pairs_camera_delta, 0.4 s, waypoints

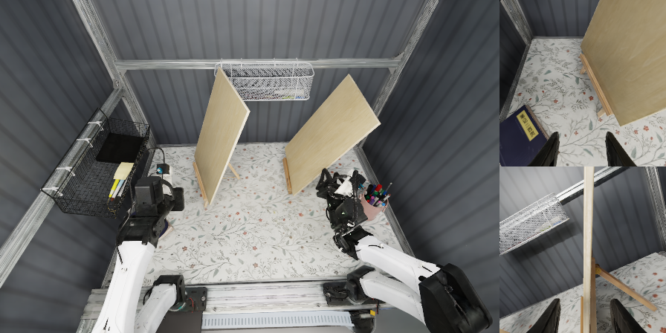R 288 27 774, 4 -83 56, 90 28 34, 47. L -258 85 743, -2 -26 97, 100 -3 1, 40. Camera 876, -1 -64 -77

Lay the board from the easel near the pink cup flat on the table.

R: position x=-1 y=-63 z=+50 rotation rx=-0.1 ry=+0.3 rz=-0.3 grip=-1 | L: position x=+0 y=-2 z=-1 rotation rx=+0.5 ry=-0.1 rz=-0.1 grip=-1
